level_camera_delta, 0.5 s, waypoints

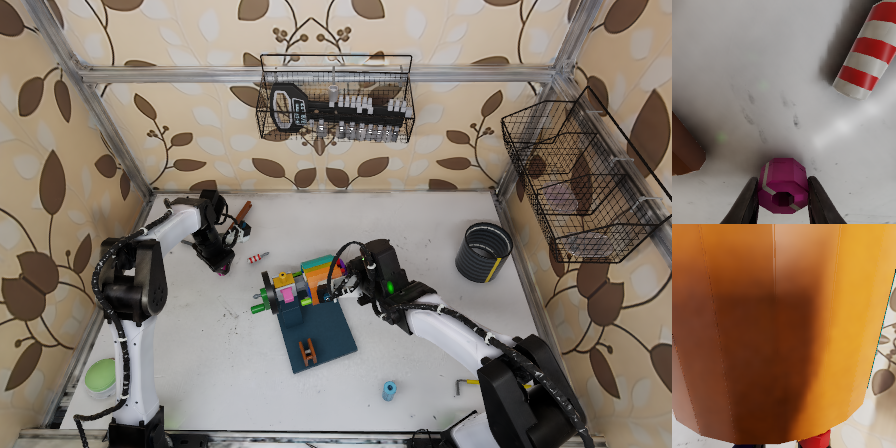R 23 750 470, -39 61 69, -19 -78 59, 20. L -332 878 562, 0 100 2, 73 1 -68, 31. Camera 901, -1 78 63, 100 2 0

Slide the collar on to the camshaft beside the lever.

R491498495499495503480 L502468499499501499469
